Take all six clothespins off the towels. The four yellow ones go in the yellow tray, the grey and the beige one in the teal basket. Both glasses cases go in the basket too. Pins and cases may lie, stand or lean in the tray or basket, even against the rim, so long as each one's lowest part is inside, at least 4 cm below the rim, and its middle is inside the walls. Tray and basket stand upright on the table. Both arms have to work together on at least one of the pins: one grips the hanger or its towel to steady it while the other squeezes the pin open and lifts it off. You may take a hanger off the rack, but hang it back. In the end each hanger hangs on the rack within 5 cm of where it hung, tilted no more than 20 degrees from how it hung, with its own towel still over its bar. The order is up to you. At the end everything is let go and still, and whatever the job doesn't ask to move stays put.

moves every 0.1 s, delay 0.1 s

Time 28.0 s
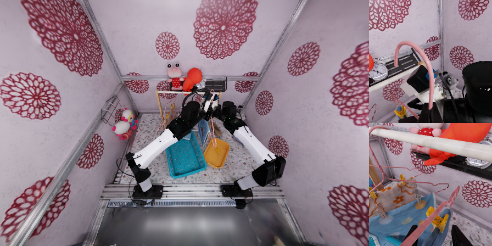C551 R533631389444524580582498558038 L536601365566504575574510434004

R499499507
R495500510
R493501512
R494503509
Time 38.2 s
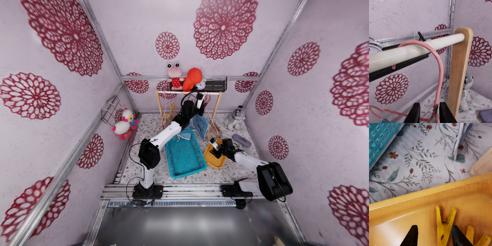C551 R556716347456578545572500569038 L535627397570502571571504429025

hold
hold
hold
hold
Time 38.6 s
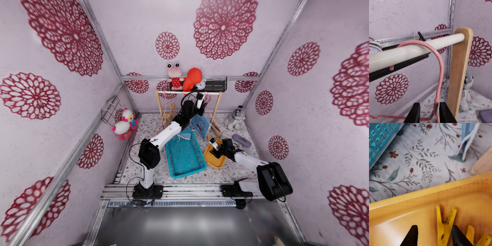C551 R556716347456578545572501569038 L535627397570502571571504429025

hold
hold
hold
L496500503500492501500
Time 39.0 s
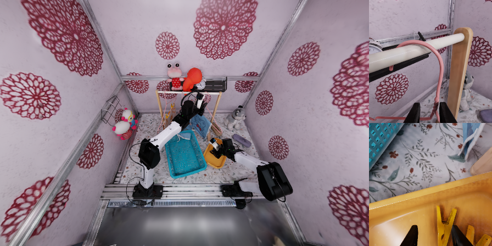C551 R556716347456578545572500569038 L535627397570502571571504429025

L492501506500483502500
L493501505500477503500
L495500503500474503500
L499499499501474504500
